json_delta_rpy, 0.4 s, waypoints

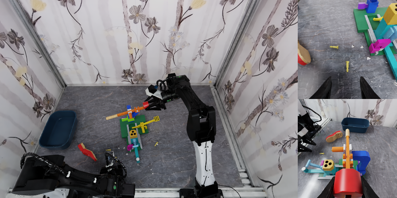R 392 -53 219, -20 89 -41, 98 22 0, 36. L 141 115 61, 80 11 -59, 14 -99 0, 43. Camera -128 -65 903, 64 0 -77, 0 -100 0

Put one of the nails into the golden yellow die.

{"right": {"position": {"x": 0.7, "y": -1.1, "z": -20.2}, "rotation": {"roll": -1.0, "pitch": 0.7, "yaw": 0.5}, "grip": 0.00}, "left": {"position": {"x": 0.0, "y": 0.2, "z": -0.1}, "grip": 0.49}}
